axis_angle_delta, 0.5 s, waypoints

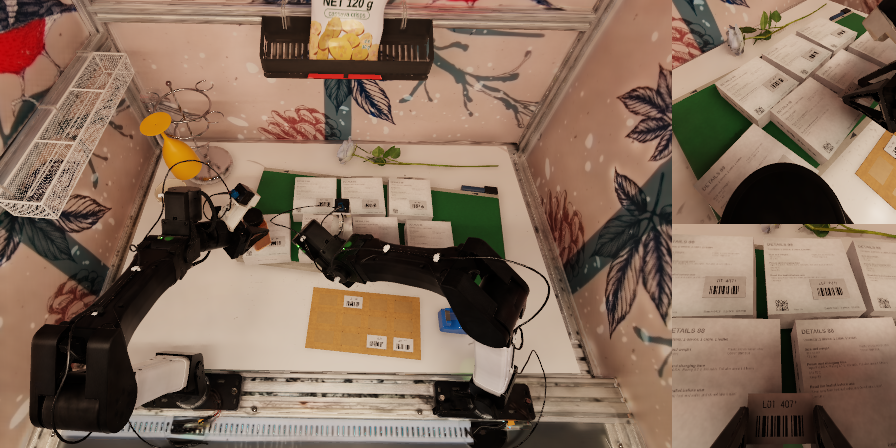R 332 -5 102, 73 -8 -68, -5 -100 7, 44. L 320 190 173, 55 -63 -55, -74 -67 2, 42. Camera -128 10 886, 54 1 -84, 3 -100 1

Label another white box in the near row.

right position: 0.1 2.8 -1.2; rotation: 0.89 -0.13 0.43 3.3; gripper: 3.4
left position: 0.0 -0.4 1.2; rotation: -0.24 -0.37 -0.90 2.2; gripper: 0.0
